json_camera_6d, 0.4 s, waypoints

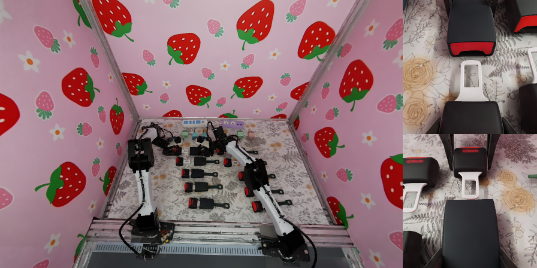R -15 109 1049, -85 33 42, 2 -77 64, 48. L -154 109 1053, 71 45 54, -2 78 -62, 53. Camera 903, -1 -63 -78
{"right": {"position": [-0.015, 0.109, 1.049], "rotation": [-0.533, -0.548, -0.645, 0.019, -0.770, 0.638], "gripper": 0.048}, "left": {"position": [-0.154, 0.109, 1.053], "rotation": [0.700, -0.434, -0.567, -0.020, 0.782, -0.623], "gripper": 0.053}}

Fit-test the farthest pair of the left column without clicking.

{"right": {"position": [-0.010, 0.106, 1.052], "rotation": [-0.539, -0.542, -0.645, 0.032, -0.778, 0.628], "gripper": 0.036}, "left": {"position": [-0.172, 0.112, 1.056], "rotation": [0.686, -0.456, -0.567, -0.010, 0.773, -0.634], "gripper": 0.040}}
